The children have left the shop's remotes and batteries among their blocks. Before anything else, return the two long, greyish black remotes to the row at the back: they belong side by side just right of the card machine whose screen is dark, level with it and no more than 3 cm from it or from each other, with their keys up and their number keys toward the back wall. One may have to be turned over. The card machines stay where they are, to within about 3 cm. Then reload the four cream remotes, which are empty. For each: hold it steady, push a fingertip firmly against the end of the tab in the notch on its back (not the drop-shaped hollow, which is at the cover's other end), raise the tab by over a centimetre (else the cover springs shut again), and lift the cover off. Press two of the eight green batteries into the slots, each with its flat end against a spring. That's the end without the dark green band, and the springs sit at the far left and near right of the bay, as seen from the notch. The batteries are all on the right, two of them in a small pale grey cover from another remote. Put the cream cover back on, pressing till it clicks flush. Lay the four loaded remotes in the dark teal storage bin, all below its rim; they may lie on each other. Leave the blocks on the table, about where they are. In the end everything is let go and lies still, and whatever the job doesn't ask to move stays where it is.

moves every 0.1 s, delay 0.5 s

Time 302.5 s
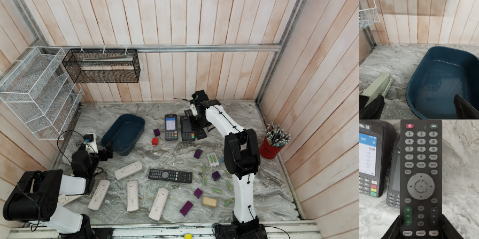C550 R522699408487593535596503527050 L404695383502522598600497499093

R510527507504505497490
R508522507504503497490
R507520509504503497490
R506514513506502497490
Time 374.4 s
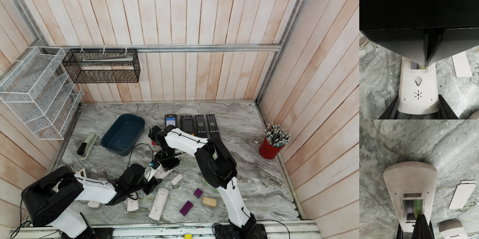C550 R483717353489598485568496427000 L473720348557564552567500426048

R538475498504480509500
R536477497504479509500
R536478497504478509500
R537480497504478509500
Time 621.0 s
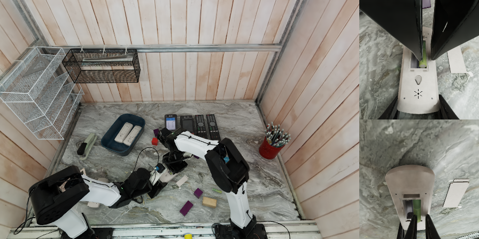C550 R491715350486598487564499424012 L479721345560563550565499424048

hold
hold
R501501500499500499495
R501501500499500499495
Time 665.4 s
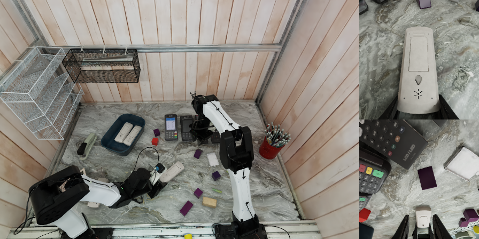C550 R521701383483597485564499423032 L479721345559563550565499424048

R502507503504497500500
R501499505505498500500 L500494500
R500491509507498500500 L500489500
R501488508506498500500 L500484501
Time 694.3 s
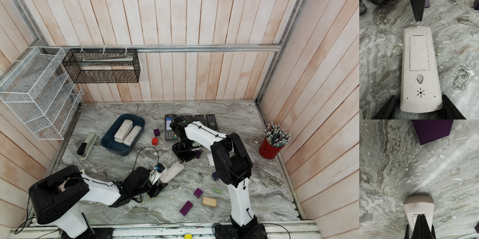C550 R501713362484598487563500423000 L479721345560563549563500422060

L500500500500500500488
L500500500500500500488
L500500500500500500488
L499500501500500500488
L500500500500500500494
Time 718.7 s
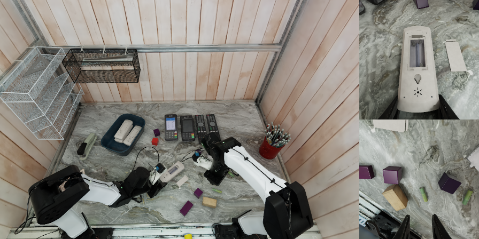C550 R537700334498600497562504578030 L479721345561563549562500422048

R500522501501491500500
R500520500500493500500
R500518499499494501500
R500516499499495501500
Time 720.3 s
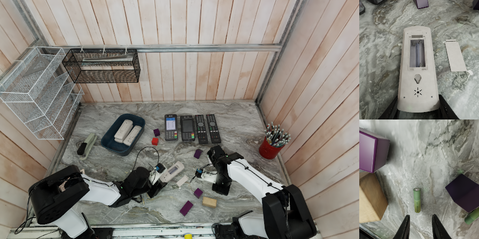C550 R544715332503600502538497592030 L479721345561563549562500422048

hold
hold
R499504499500500501494
R498507499500501501494
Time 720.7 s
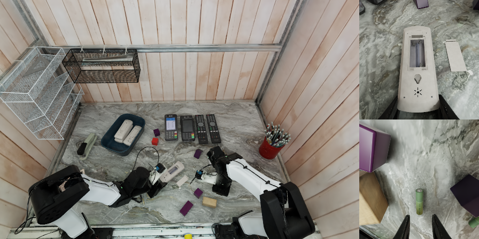C550 R544717331504600499537499593030 L479721345561563549562500422048

R498508499500501501494
R497508501
R497508502
R497508502
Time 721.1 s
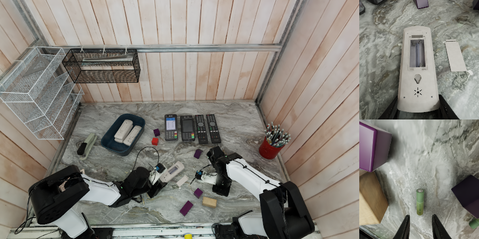C550 R544717331504600499536499593029 L479721345561563549562500422048

R497506501
R497503502
R497501502
R497500501
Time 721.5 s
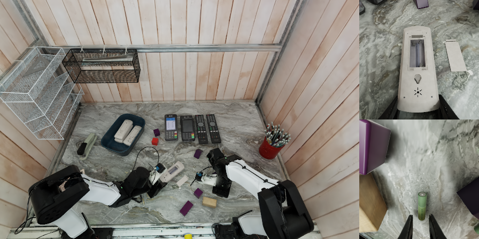C550 R545720330505600498536500593022 L479721345561563549562500422048

R498500500
R498500500
R498500500
hold
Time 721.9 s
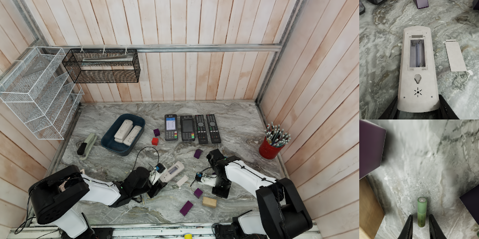C550 R544722331504600499536499593022 L479721345561563549562500422048

hold
hold
R499500500500500501494
R500500500500500501494
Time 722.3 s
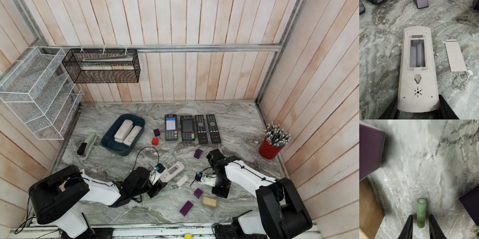C550 R544722331504600499537500593022 L479721345561563549562500422048

R500500500500500501489
R500500500500500500490
R501499500500500500494
hold
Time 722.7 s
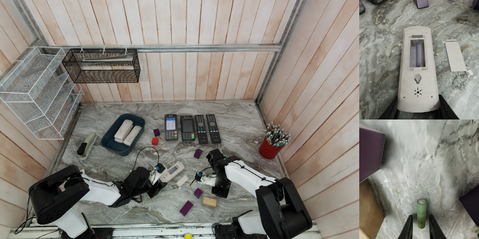C550 R544722331503600499538500593021 L479721345561563549562500422048

hold
hold
R498480501500502501500
R496461501500505502500
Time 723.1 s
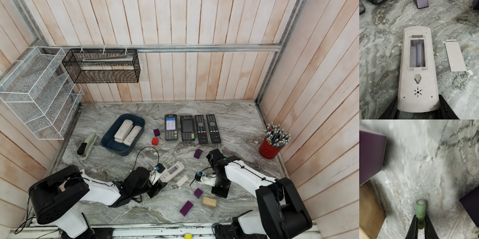C550 R544722331503600499538500593010 L479721345561563549562500422048

R492459504500507502500
R490467504500508502500
R482483501496513502500
R473489503494517503500
R462491511495521505500
R458492516496524506500
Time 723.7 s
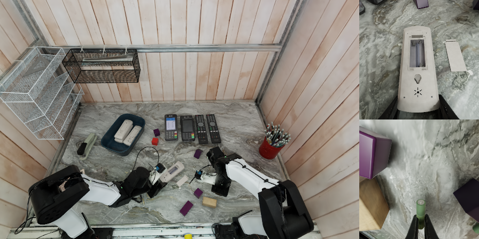C550 R543716332502600500539500592009 L479721345561563549562500422048

R465494513498521505500
R464495515498521505500
R461495517499522506500
R463495518499519506500
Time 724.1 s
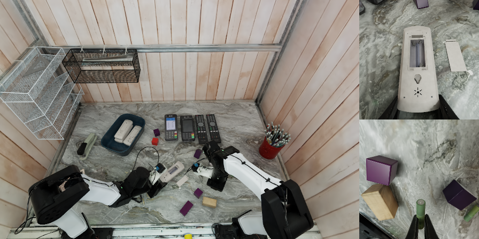C550 R537710334499600498549502587009 L479721345561563549562500422048

R474496513498535503500
R486496508496552501500
R493497505494566499500
R495497505494572498500
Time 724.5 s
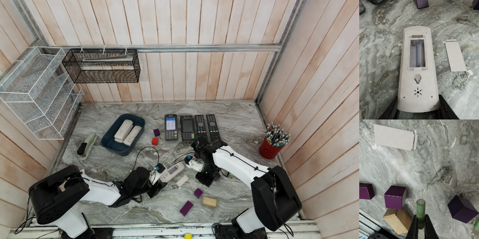C550 R526709337495600494564508577009 L479721345561563549562500422048

R495497505493575498500
R495497506493577497500
R482497511494562499500
R468496517495547501500
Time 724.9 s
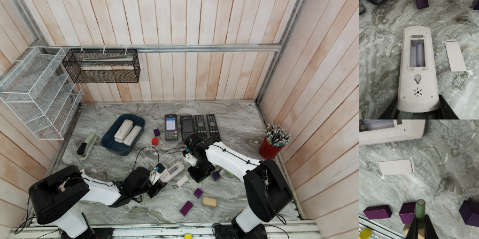C550 R520709340491599494586511550009 L479721345561563549562500422048

R465496518497531503500
R462496519497525504500
R461496520497524504500
R464496518497520503500
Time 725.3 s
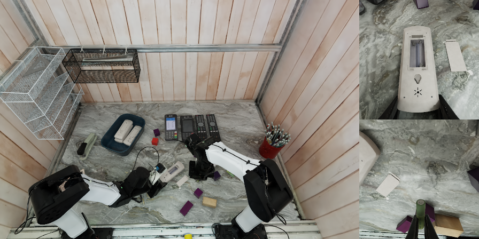C550 R519709339490599493598509483009 L479721345561563549562500422048

R462497518497519504500
R464497516497519504500
R465497516497518503500
R469498515498516503500
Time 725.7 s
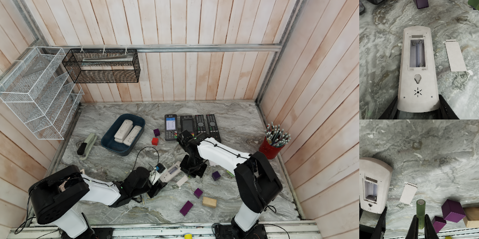C550 R509708343485599492587509452009 L479721345561563549562500422048

R474499513498514502500
R478500511498512501500
R483500509499509501500
R488500506500506500500
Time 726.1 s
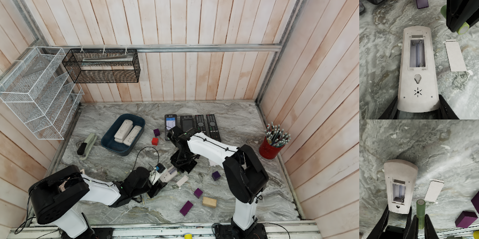C550 R498708348480598491577510437009 L479721345561563549562500422048

R493501504500504500500
R494504504500502499500
R495507504499501498500
R496509503
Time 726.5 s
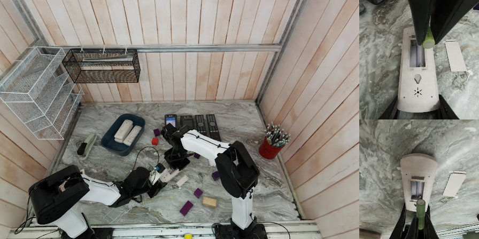C550 R490708351477597491568509427009 L479721345561563549562500422048

R497509502499501498500
R498509502499501497500
R498509502
R498507502
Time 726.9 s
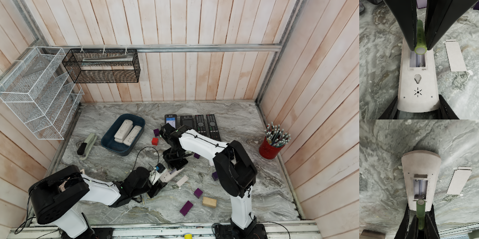C550 R489709351476597490565508425009 L479721345561563549562500422048

R497503503
R497501503
R497501503
R497501503
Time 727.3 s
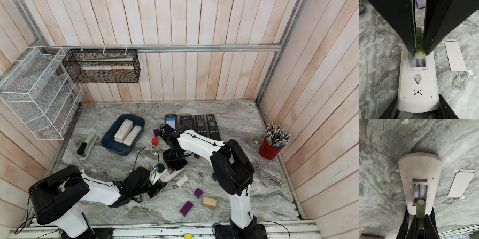C550 R489711351478597488565505424009 L479721345561563549562500422048

R497501503
R498500503
R500500502
R501500502
hold
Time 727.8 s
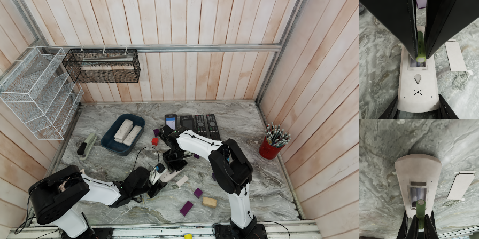C550 R489712351479597487565504424009 L479721345561563549562500422048

hold
hold
hold
hold
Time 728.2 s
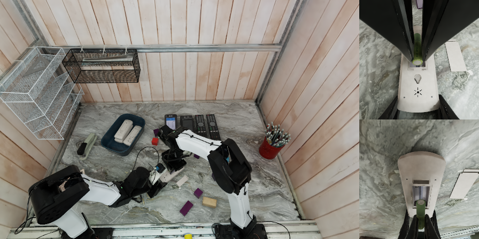C550 R488712351479597487565504424009 L479721345561563549562500422048

hold
R501504500499500500500
R502508499497500499500
R503508499497500499500
R503509498497500499500
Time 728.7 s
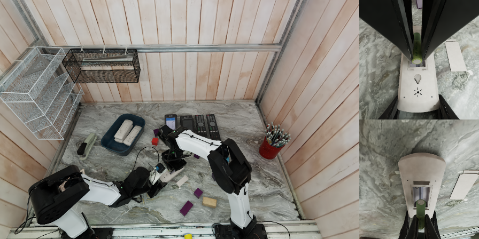C550 R488712351479597488565504424009 L479721345561563549562500422048

R503507498497500499500
R503508498496500499500
R503507498496500499500
R502504498
R502500498
R502499498
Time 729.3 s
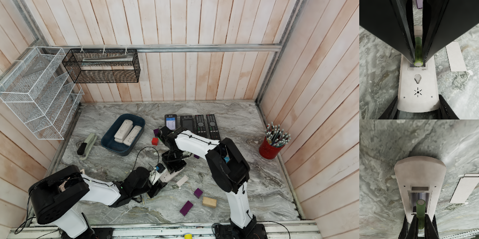C550 R488714351480597486565502424009 L479721345561563549562500422048

R504499499
R507499500
R506500499
R504500498
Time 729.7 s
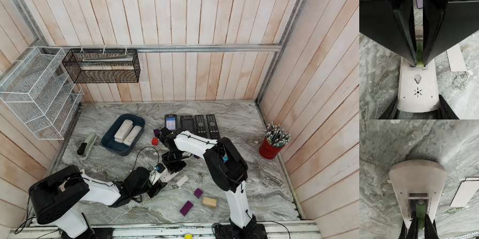C550 R488716351482597485565500424009 L479721345561563549562500422048

R503500496
R503500496
R503500496
R503500496
R503500497
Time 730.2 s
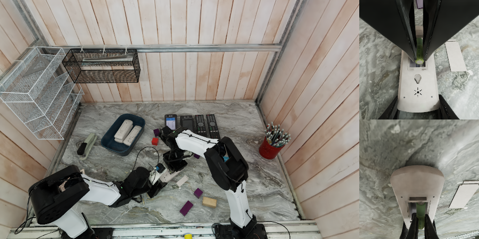C550 R490716352481597484564500423009 L479721345561563549562500422048

R503500497
R503500497
R502499498
R501499498
R501499498
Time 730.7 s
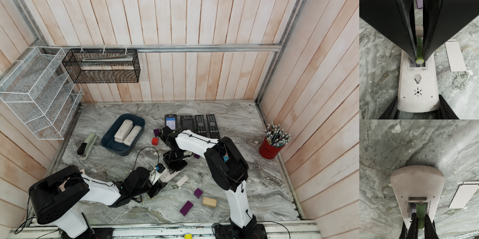C550 R490716352481597484565500424009 L479721345561563549562500422048

R501499498
R501499498
R501499498
hold
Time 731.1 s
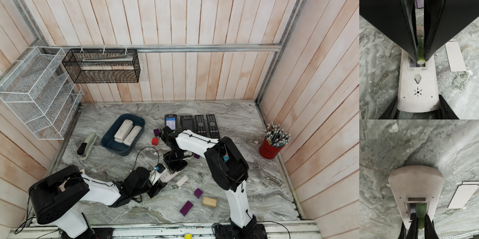C550 R490716351481597483565500424009 L479721345561563548562500422048

hold
R501499499500500500504
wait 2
L499500501
L498501502
L499500501
R501500497501501499500 L499500501
R502500494503501497500 L499500501
R502500495503501497500 L498501502
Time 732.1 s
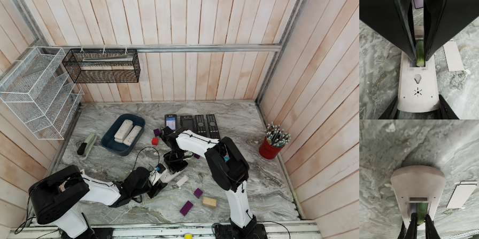C550 R490716351481597483565499424012 L480721344562563547561500421048

R502501497502501497500 L498501502
R499493501 L498501502
R499484501 L498500502
R498484501 L498500502
R496486503 L498500502
